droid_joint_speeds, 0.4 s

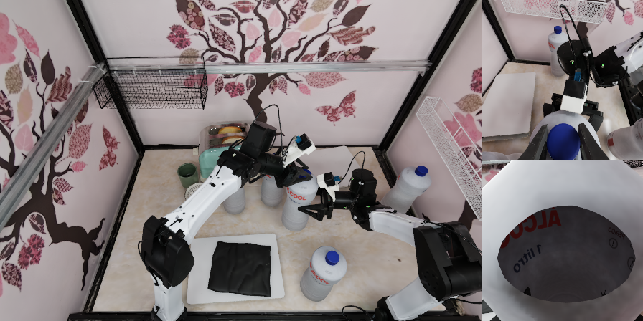R joints 9 91 43 26 -72 -18, 325 -93 210, 14 98 -11, 99 -15 -6, 77. L joints -36 106 106 -35 42 22, 332 -86 334, 10 -90 -43, -99 -13 4, 30. Camera -128 87 918, 66 1 -75, -1 -100 -2

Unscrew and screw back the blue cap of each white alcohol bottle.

[0.07, -0.15, -0.23, 0.31, 0.36, 0.23, 0.62, -0.26, -0.25, -0.35, 0.31, -0.88, -0.50, 1.00]
